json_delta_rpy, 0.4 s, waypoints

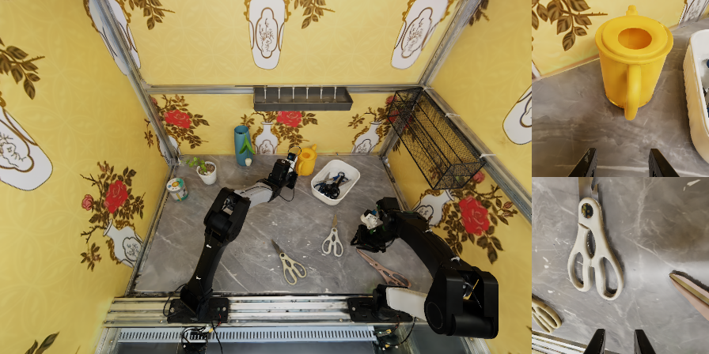R 202 -261 86, 10 36 -93, -26 -89 -37, 20. L 540 -44 102, 74 -46 -49, -52 -85 0, 38. Camera -126 69 888, 63 1 -77, 0 -100 -1

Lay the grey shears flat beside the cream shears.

{"right": {"rotation": {"roll": 0.0, "pitch": 0.0, "yaw": -0.1}}, "left": {"position": {"x": 0.1, "y": -6.1, "z": -6.4}, "rotation": {"roll": 0.4, "pitch": 0.1, "yaw": -1.3}}}
